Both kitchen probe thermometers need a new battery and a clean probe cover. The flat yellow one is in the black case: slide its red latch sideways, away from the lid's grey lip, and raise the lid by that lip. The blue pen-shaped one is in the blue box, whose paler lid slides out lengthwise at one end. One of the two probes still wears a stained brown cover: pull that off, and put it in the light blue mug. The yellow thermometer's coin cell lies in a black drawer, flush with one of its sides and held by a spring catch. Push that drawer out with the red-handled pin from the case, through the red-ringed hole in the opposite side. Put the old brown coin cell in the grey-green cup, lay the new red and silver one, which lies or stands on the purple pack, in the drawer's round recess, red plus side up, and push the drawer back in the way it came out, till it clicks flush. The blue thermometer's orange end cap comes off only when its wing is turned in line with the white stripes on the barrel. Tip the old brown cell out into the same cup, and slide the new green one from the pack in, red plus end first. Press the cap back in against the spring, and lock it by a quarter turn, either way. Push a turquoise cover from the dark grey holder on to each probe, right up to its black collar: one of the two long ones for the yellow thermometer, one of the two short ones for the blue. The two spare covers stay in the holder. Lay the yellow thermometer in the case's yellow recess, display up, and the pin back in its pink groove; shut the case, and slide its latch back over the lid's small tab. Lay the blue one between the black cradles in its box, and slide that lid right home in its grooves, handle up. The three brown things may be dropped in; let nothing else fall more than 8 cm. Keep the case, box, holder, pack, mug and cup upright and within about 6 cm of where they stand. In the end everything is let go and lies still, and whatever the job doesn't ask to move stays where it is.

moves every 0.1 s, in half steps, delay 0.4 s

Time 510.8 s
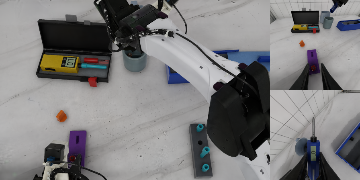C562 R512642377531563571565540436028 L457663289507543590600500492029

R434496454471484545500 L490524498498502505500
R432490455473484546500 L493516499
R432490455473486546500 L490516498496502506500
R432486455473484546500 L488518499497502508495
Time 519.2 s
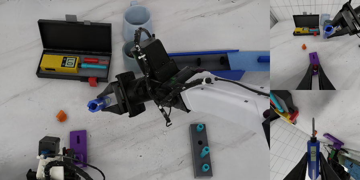C562 R478653321416555499531545416028 L455656291506545589600501492013

L485522496433532512500
L487522495431532509500
L489522496432532506500
L488522494435530502500
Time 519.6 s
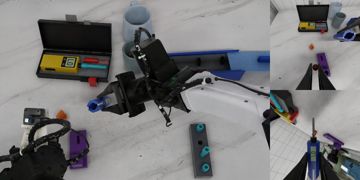C562 R478653321416555499531545416028 L446652296501564577600503497013

L488524494436528500500
L488524497437524499500
L484528499437522499500
L482532500437520499500
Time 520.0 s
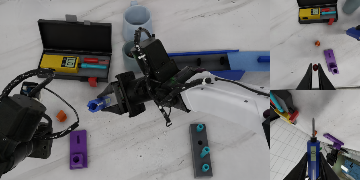C562 R478653321416555499531545416028 L438652300496584555599510492013

L479534497437516499500
L479534497437514499500
L478534495437512499500
L475532494437510499500
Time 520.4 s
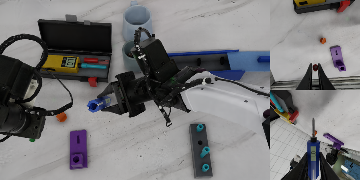C562 R478653321416555499531545416028 L432653305494596529598511484013

L475532494437510497500
L475530494437508499500
L481538489445506497500
L490540483454504497500
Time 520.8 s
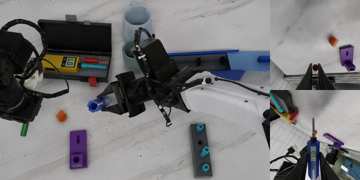C562 R478653321416555499531545416028 L425656311489599503597511478013

L498528472465502497500
L506526471475500494500
L510524471481498493500
L511528472484498494500
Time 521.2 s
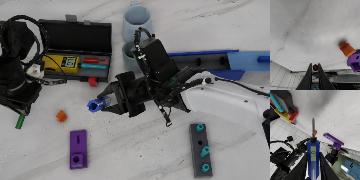C562 R478653321416555499531545416028 L420662317487597481596508473013

L511534472484498494500
L512530470484498494500
L511524468483498493500
L511516468483496493500
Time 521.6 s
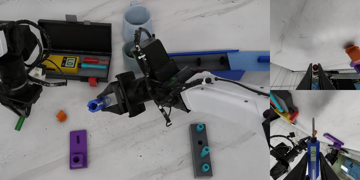C562 R478653321416555499531545416028 L419665317486596475596507471013

L511520468483496493500
L513526467481496493500
L513526467481496493500
L512530465481498493500
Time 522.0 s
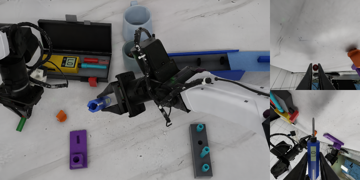C562 R478653321416555499531545416028 L418667318486596476596507471013

L512530465484496494500
L512526465484496494500
L512520465484496494500
L513516467484496494500
